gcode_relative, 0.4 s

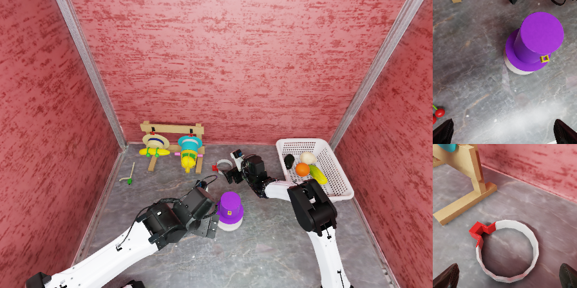R 550 -8 58, 70 58 -42, 64 -77 0, 90. L 216 118 221, 51 -21 -84, -30 -95 6, 91. Camera -97 72 888, 69 0 -72, 1 -100 2

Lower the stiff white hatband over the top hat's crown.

T1 G91 G1 X7.7 Y4.8 Z-14.7 A0.1 B-0.1 C-0.1 S90.5
T2 G91 G1 X0.0 Y0.0 Z0.0 A0.0 B0.0 C0.0 S90.8
